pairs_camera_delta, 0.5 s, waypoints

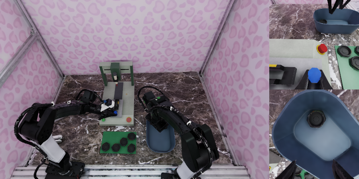R 124 202 846, 11 57 81, 64 58 -50, 62. L -122 147 917, 89 28 36, 1 78 -63, 19. Camera 898, -3 -62 -78

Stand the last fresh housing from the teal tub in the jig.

R: position x=+16 y=-8 z=+17 rotation rx=+1.3 ry=+6.4 rz=+4.8 grip=-1 | L: rotation rx=+0.0 ry=+0.2 rz=+0.0 grip=-6
